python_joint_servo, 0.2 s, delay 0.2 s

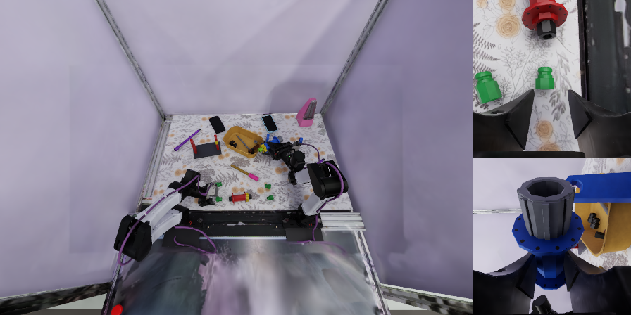R joints 9 96 22 72 -20 89, 374 -151 161, 87 49 -3, -2 -2 -100, 34. L joints -22 51 18 -35 47 59, 107 151 42, -3 -78 -62, -100 3 2, 49. Camera -174 11 958, 51 2 -86, 1 -100 -2
right.servo_j([0.154, 1.675, 0.380, 1.264, -0.345, 1.560])
right.gripper.move(0.034)
left.servo_j([-0.378, 0.889, 0.313, -0.611, 0.826, 1.038])
left.gripper.move(0.049)

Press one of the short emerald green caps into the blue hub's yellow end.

right.gripper.move(0.000)
left.servo_j([-0.415, 0.947, 0.257, -0.426, 0.799, 0.973])
